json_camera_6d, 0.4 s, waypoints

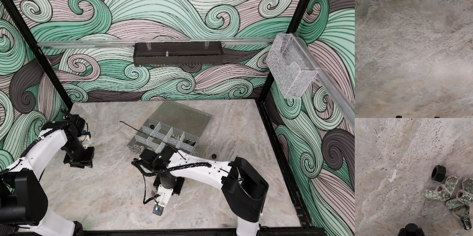R -28 287 804, 2 65 76, -94 -25 24, 11. L -373 197 843, 1 66 75, 100 -6 3, 31. Camera 881, -2 -65 -76
{"right": {"position": [-0.028, 0.287, 0.804], "rotation": [-0.344, 0.716, -0.608, -0.939, -0.249, 0.239], "gripper": 0.011}, "left": {"position": [-0.373, 0.197, 0.843], "rotation": [-0.063, -0.750, 0.659, 0.998, -0.057, 0.032], "gripper": 0.031}}

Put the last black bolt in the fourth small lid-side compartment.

{"right": {"position": [-0.026, 0.281, 0.800], "rotation": [-0.357, 0.717, -0.598, -0.934, -0.268, 0.236], "gripper": 0.000}, "left": {"position": [-0.373, 0.197, 0.843], "rotation": [-0.063, -0.750, 0.659, 0.998, -0.057, 0.032], "gripper": 0.030}}
